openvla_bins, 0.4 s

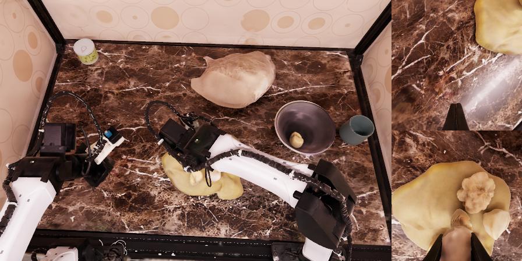R 15 71 804, 5 9 99, 96 -27 -3, 32. L -236 89 778, 36 4 93, 71 64 -30, 2. Camera 866, 0 -42 -91

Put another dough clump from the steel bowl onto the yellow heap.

102 131 136 125 121 107 82 128 128 128 128 128 128 3
